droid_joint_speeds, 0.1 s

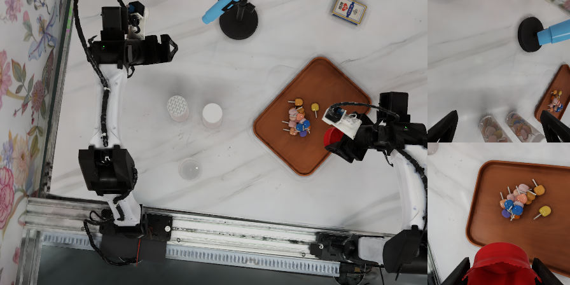R joints 3 93 71 -65 -31 -60, 293 -196 139, 4 53 -85, 90 -39 -20, 68. L joints 7 115 104 -60 29 -8, 461 282 166, 34 -43 -83, 8 -87 49, 93. Camera 131 116 1333, 9 0 -100, 11 -99 1

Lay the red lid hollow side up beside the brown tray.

[-0.17, 0.07, 0.00, -0.07, 0.46, 0.01, 0.71, 0.01, 0.50, 0.65, -0.32, -0.48, 0.16, 0.00]
